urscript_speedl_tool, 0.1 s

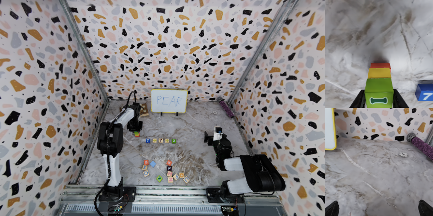R 365 784 459, 3 25 97, 100 -8 -1, 94. L -176 826 488, 0 100 -1, 100 0 -1, 31. Camera 883, 1 75 66, 100 -2 0

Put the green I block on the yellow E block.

speedl(in_tool([0.000, 0.000, 0.000, 0.00, 0.00, 0.00]), a=5) # right
rq_move(0) # right
speedl(in_tool([-0.005, 0.000, -0.113, 0.00, 0.00, 0.00]), a=5) # left
rq_move(137) # left
